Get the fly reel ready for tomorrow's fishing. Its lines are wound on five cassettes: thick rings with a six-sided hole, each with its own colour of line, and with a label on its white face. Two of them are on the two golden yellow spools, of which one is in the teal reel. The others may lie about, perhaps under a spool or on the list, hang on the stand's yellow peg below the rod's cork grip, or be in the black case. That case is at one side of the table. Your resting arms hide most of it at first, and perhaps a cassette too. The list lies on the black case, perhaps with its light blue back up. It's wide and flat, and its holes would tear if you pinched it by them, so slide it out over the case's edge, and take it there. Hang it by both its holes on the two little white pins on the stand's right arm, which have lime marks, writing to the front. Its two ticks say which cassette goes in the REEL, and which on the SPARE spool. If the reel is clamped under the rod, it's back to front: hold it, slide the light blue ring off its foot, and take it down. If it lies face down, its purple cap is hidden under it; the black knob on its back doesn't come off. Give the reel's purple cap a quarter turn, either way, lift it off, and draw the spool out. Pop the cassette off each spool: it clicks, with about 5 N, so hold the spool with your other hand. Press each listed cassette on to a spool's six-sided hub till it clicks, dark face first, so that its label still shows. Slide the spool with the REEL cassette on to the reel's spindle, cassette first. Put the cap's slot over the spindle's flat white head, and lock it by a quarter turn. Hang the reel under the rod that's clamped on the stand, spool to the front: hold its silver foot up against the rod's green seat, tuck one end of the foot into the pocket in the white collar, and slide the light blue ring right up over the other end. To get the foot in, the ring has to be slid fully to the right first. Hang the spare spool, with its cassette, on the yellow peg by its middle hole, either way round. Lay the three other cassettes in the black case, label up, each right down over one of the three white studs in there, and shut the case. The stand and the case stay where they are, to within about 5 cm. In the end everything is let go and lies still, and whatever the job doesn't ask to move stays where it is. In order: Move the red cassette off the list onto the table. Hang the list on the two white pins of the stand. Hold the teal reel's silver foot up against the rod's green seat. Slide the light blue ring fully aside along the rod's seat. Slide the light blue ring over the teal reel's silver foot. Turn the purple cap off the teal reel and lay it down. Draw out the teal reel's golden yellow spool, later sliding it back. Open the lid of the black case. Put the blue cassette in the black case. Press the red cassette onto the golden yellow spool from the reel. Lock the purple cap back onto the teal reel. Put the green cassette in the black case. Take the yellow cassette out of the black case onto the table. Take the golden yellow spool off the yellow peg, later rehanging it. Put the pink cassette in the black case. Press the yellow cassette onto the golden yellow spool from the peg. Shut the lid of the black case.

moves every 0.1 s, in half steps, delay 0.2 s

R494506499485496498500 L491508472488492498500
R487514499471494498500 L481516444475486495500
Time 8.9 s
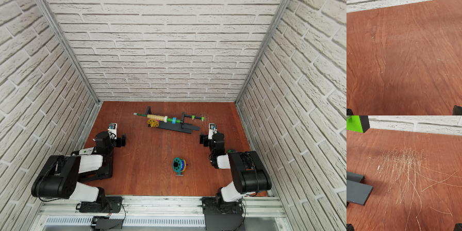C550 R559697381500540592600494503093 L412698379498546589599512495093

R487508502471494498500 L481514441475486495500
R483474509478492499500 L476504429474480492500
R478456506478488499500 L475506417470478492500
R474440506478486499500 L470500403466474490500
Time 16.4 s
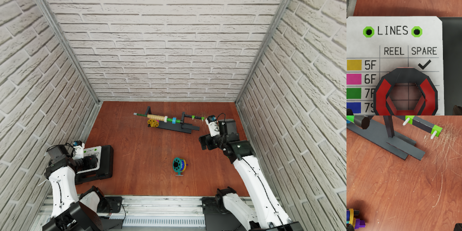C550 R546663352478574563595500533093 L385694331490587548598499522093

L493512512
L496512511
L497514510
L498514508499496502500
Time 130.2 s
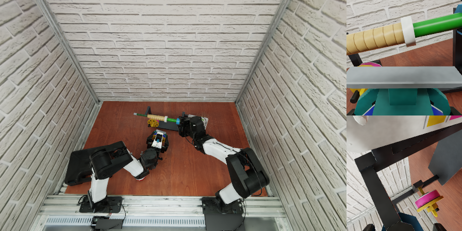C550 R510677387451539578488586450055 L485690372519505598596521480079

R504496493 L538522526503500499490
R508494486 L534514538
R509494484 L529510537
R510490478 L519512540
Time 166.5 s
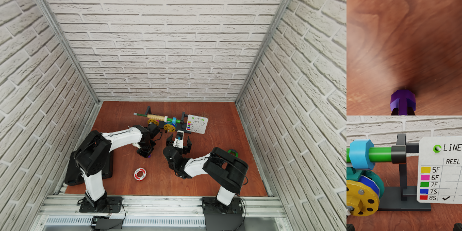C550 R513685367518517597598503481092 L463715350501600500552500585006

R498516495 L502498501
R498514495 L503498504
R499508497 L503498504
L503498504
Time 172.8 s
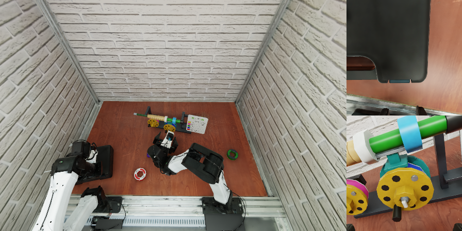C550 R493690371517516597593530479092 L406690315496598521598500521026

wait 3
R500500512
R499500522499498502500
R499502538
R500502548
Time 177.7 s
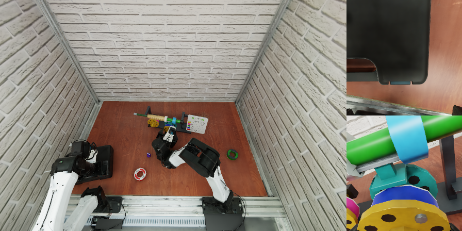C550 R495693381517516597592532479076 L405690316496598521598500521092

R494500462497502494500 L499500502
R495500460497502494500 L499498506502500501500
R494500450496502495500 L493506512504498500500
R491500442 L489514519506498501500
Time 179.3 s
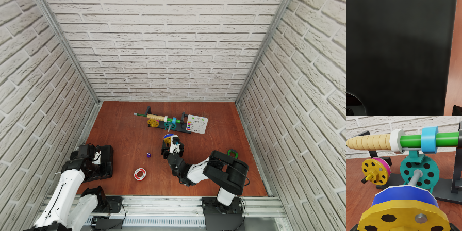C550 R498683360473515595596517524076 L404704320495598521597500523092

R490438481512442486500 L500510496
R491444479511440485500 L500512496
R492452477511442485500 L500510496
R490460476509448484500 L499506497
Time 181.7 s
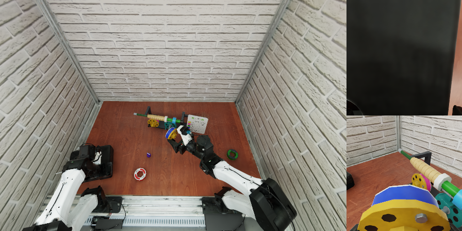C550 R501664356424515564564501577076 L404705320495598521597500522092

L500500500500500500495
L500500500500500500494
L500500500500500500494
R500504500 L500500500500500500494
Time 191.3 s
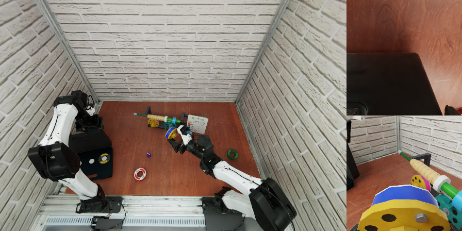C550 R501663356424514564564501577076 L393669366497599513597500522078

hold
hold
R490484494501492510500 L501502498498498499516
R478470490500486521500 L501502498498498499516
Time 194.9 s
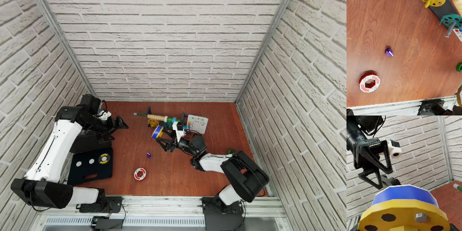C550 R484653351408482535529529591076 L438653351549584523576446536092

L583458536498496460500
L588456531495498460500
L573462530498500467500
L570462526498500467500
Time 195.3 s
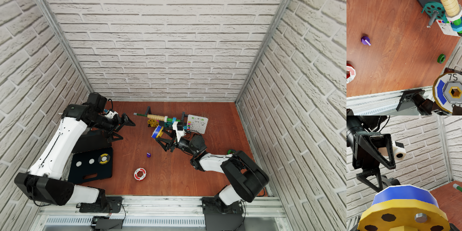C550 R484653351408482535529529591076 L449650352561578517567438541092

L567462524495500468500
L569462520495500468500
L556466523499500474500
L547468522501500478500
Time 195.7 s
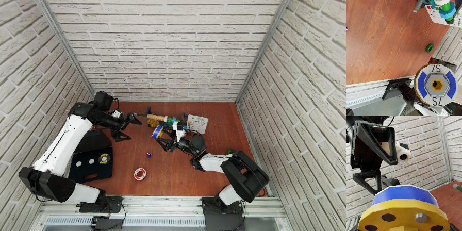C550 R484653351408481535529529591076 L458648351569571510561434545092

L545468523503500479500
L545470523502500480500
L540472523502500480500
L537472523504500481500
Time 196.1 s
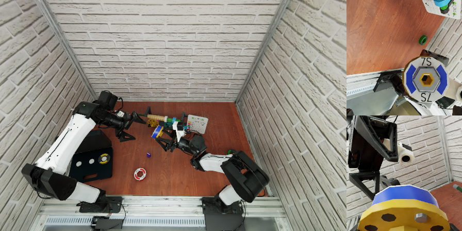C550 R484653351408481535529529591076 L463646350573568506557433548092

L536472522504502481500
L537472521505502482500
L537472521505502482500
L531476522506500485500
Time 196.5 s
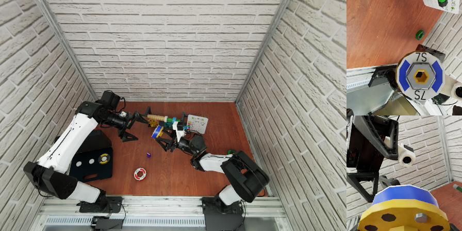C550 R484653351408481535529529591076 L466645349576565503555433550092

L525478525508500486500
L519480527509500489500
L519480527510500490500
L518480526510500490500
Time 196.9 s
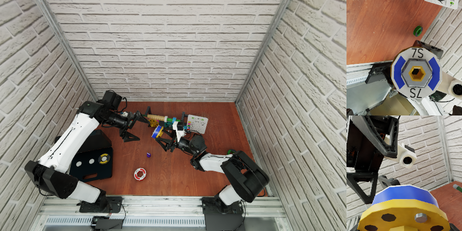C550 R484653351408481535529529591076 L467645349577563501554433551092

L517480523510498490500
L515482522510500490500
L513486519508500493500
L508490514507500495500
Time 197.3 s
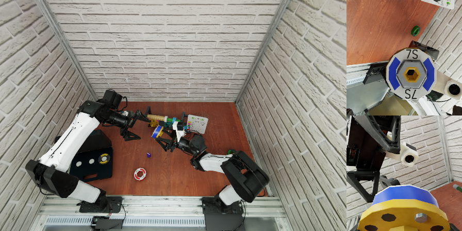C550 R484653351408481535529529591076 L468643350579561503552431550092

L505496507
hold
hold
L497504496
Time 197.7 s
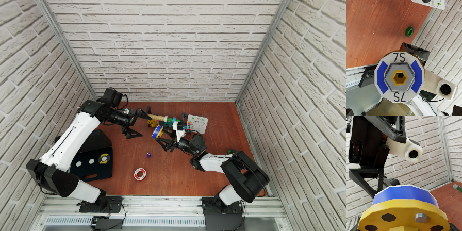C550 R484653351408481535529529591076 L470642353580559505550428548092

L497504496
L497504496
L497504496
L497504496
L497504496
L497502496
hold
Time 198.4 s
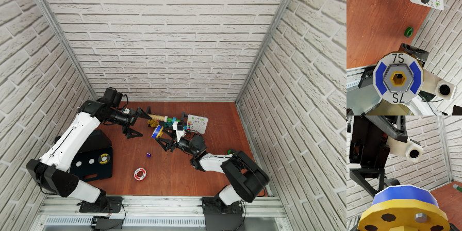C550 R484653351408481535529529591076 L470642353580559505550428548092

hold
hold
hold
hold
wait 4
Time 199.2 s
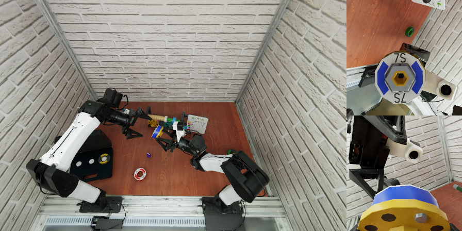C550 R484653351408481535529529591076 L470642352580560505550428548092

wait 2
L509506508501498498500
L517510514503496499500
L531520518502494497500
L540524518502494497500
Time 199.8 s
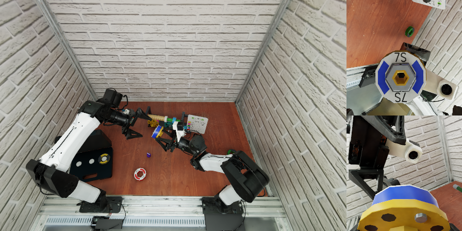C550 R484653351408481535529529591076 L470643352580559504550428548092

L533518519504494497500
L529514518504494497500
L524510518504494497500
L522514515503494499500
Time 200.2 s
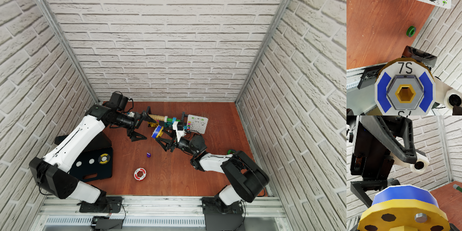C550 R484653351408481535529529591076 L475648352581559504550428549092

L521512512
L521508512
L519504511
L517504510503496499500
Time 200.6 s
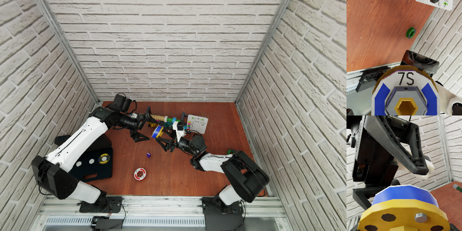C550 R484653351408481535529529591076 L478651352581559504550429549092

L516506509501498498500
L517508507
L512506507
L509504508
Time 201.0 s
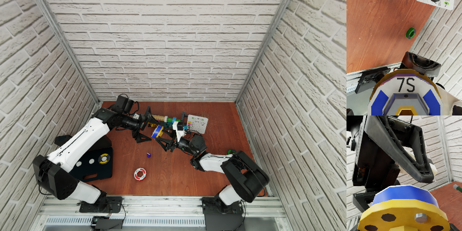C550 R484653351408481535529529591076 L479652352581559504550428549092

L508500511
L506500510
L506500510
L506500510
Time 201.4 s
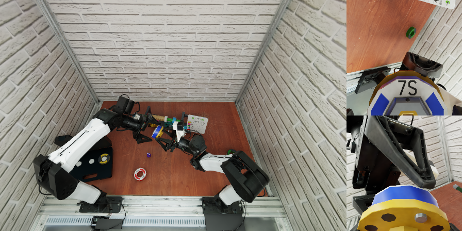C550 R484653351408481535529529591076 L480652352581559504550428549092

L505502507
L503502506
L503504504
L501504503
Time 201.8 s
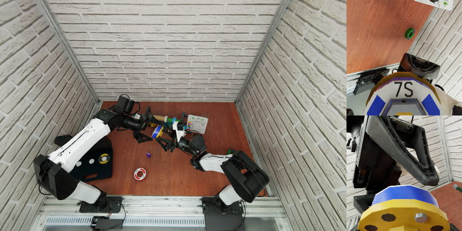C550 R484653351408481535529529591076 L481652353581558505549428549092

L501504503
L500504500
L500504500
hold
hold
L500504500
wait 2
L500502500499500502494
L500502500499500502494
L500500500499500502488
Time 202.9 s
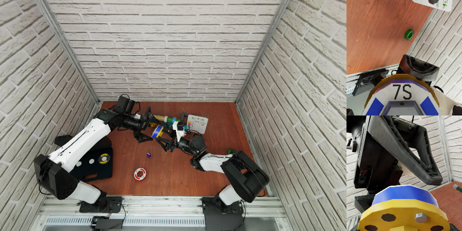C550 R484653351408481535529529591076 L481652353581558505549428549091

L500500500499500502488
L498498499500500500488
L500496500500500500488
L500494500500500500488
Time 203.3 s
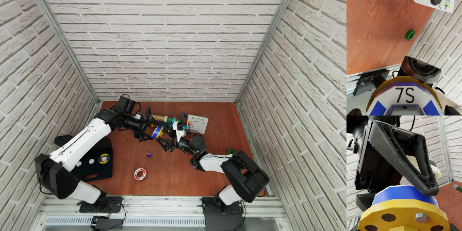C550 R484653351408481535529529591076 L481653353580559505549429550074

L500494500501500498488
L500496500500500500488
L500496500500500500494
L500496500500500500494
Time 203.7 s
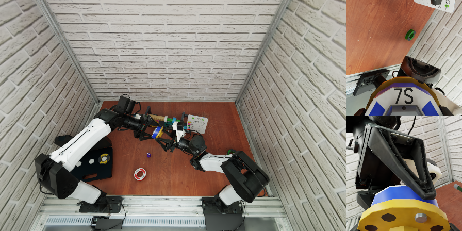C550 R484653351408481535529529591076 L481653353581559505549429550066

L500496500500500500494
L500496500500500500504
hold
hold
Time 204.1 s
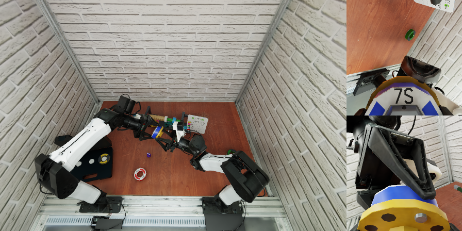C550 R484652351408481535529529591076 L481652353580559505549429550066

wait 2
R502508501 L493498508504496500500
R503516502495500497500 L487498518507494504500
R503520502496500495500 L483496522510492503500
R504524500494500494500 L480494523511490504500
R503526499494500494500 L477492524511490504500
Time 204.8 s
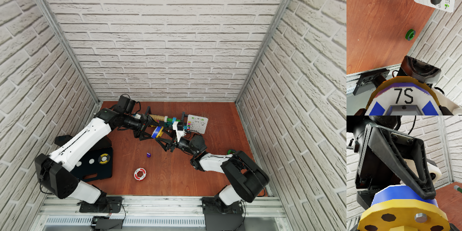C550 R484652351408481535528528592076 L481652353580560505550429550066

R503528499492498493500 L474490526511490504500
R503524499494500494500 L472488521508494502500
R501518498495498497500 L473488515506496501500
R500512500497500498500 L476488510503500499500
R499506497498498499500 L485494498499506497500
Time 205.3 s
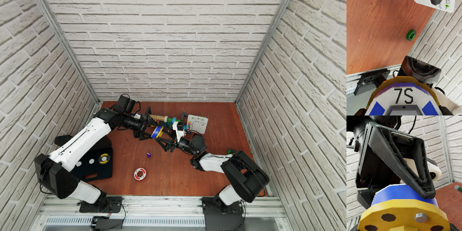C550 R484652351408481535528528592076 L479652354580560506550429550066

R498504499 L485494498499506497500
R498504499 L482494499497506496500
L480492503
R501504503 L480492507
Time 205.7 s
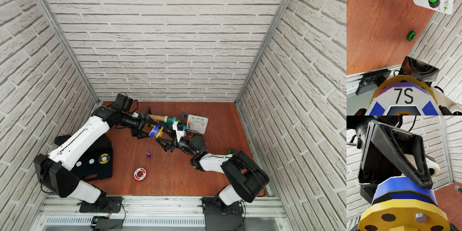C550 R484652351408481534528528592076 L478651354580560505551429549066

R502504505 L481492510499500497500
R503504504 L486494508
R499506502 L494496503
R499506502 L499494502
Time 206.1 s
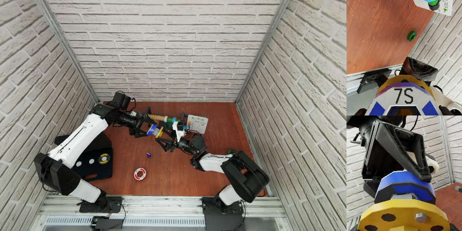C550 R484652351408480534528528592076 L475650355579561504551430551066

R499508502 L499494502503502495500
R499506502 L499494502503502495500
R499506502 L499494502503502495500
R499504502 L499494502
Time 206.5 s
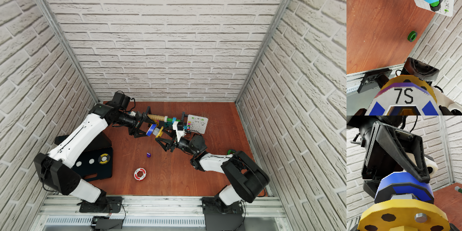C550 R484652351408481534528528592076 L475650355579561504551430551066

L499496502
L501498503
hold
hold
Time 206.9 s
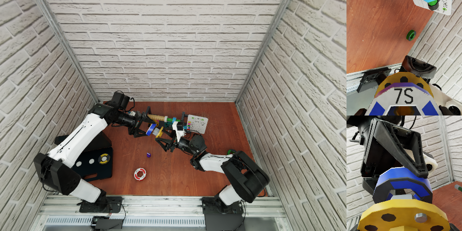C550 R483652351408481534528529592076 L475650355580559504550429550066

hold
hold
hold
hold
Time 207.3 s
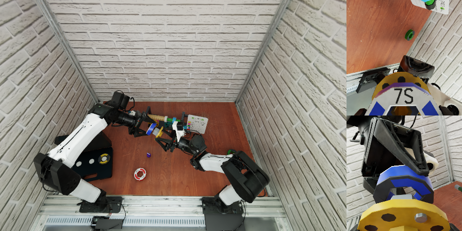C550 R483652351408481534528529592076 L475649356581559504550428549066

L483504497498502503500
L468502496499504506500
L440508492504506518500
L424512489509506528500
L429512487510506531500
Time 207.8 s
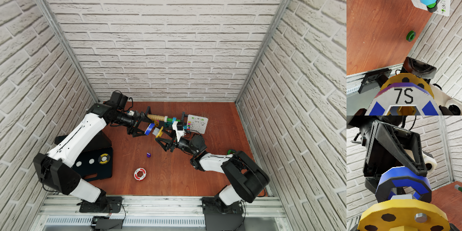C550 R483652351408481534528529592076 L470650356579561504551429549066

L421520481513506537500
L415522475517506544500
L426516477517504539500
L419512473520504541500
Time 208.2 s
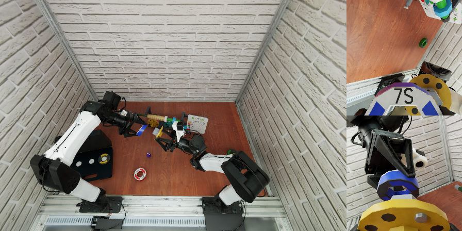C550 R483652351408481534528529592076 L460653356570571507562435544066

L415514468521504544500
L424518471515502538500
L418524470513502542500
L413526471514504545500
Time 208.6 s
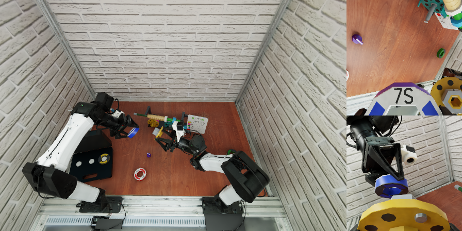C550 R483652351408481534528529592076 L449654353558580515572441536066

L422524475512502539500
L417520472516504541500
L411520470517504544500
L422518475514504540500
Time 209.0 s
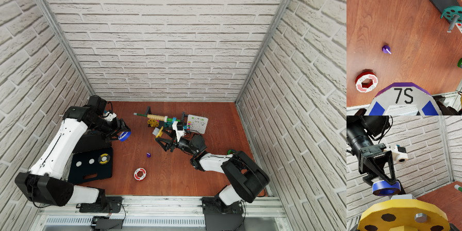C550 R483652351408481534528529592076 L438658351545587521581451531066

L418518474515504543500
L414520474517504547500
L422518479514502540500
L418514479518502542500
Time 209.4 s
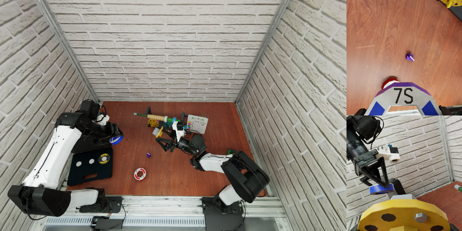C550 R483652351408481534528529592076 L427661347530591527589463526066

L414514481519502543500
L428514485514502536500
L426512484516502537500
L429510487516502537500
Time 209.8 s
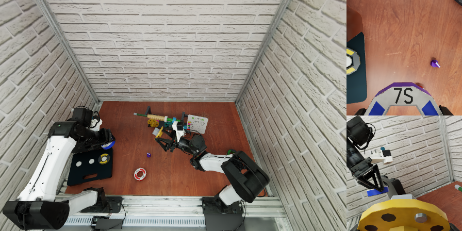C550 R483652351408481534528529592076 L416664343515593534594476524066

L428512485514500536500
L448504491511500529500
L455500495511500525500
L458502497508500523500
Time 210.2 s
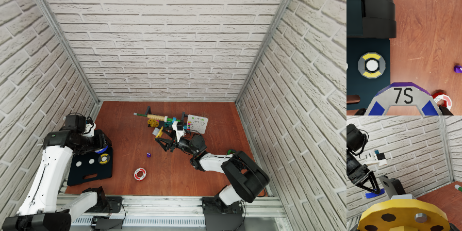C550 R483652351408481534528529592076 L408666341505592540596485522066

L457504492508498523500
L461502492507498520500
L464500494506498517500
L468500496506498517500
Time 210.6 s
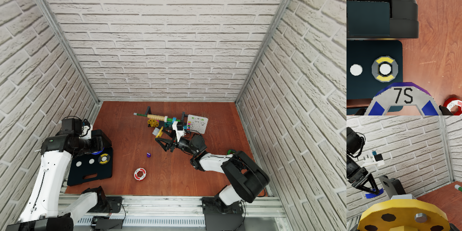C550 R483652351408481534528529592076 L404668339499590543597491521066

L470500497506498517500
L471500495505498516500
L471498495505496516500
L476496498504496514500
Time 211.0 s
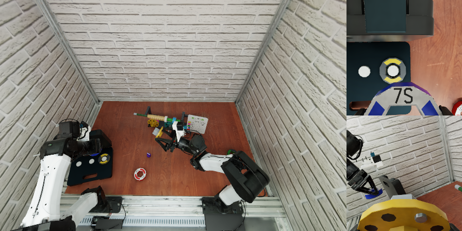C550 R483652351408481534528529592076 L401669338495589545598494521066

L482496499503498511500
L484494500502498508500
L486494501502496508500
L488496500502496508500
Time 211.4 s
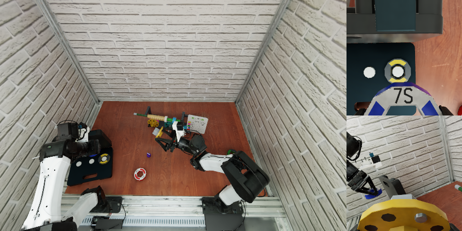C550 R483652351408481534528529592076 L400669338493589546598497521066

L490496501502496508500
L491496500502498505500
L494496499
hold
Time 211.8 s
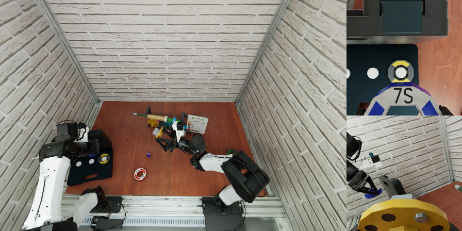C550 R483652351408481534528529592076 L398668338491588546598499522066

hold
hold
hold
hold
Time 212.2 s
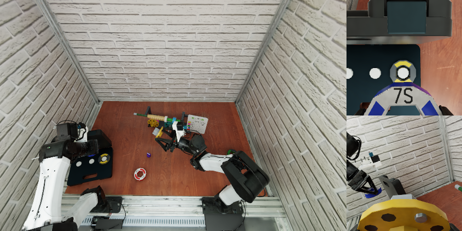C550 R483652351408481534528529592076 L398668338490588546597500522066

L497498517502500501500
L493496533505500503500
L488498553
L486500570
L490498563502502501500
L492490551
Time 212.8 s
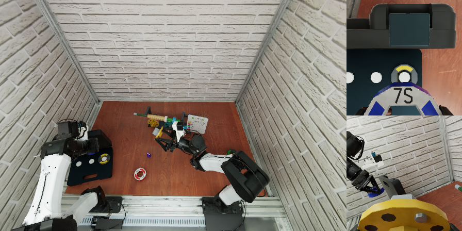C550 R483652351408481534528529592076 L397670343489589545597501522066

L495484538506500501500
L496484532506500501500
L496488532
L496492532
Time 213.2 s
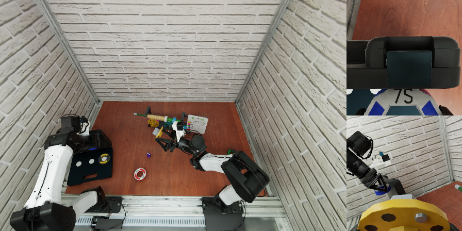C550 R483652351408481534528529592076 L395670348489588546598501522066

L496492532
L496492532
L497490526
L498490520
